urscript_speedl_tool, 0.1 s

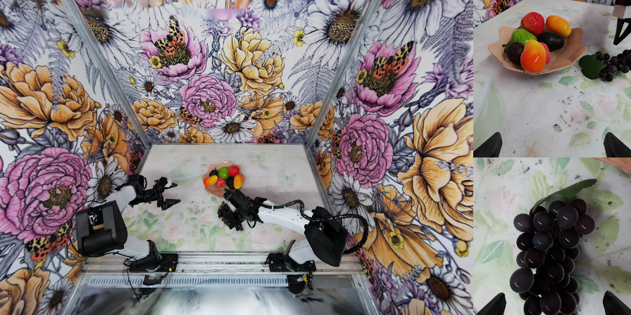R -15 822 315, -39 90 20, 75 18 64, 85. L -299 762 412, 85 42 33, 37 -1 -93, 94. Camera 889, 0 76 65, 100 0 0

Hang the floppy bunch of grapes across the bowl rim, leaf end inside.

speedl(in_tool([-0.001, 0.007, 0.064, -0.02, 0.02, 0.01]), a=5) # right
rq_move(21) # right
speedl(in_tool([0.000, 0.000, 0.000, 0.00, 0.00, 0.00]), a=5) # left
rq_move(2) # left
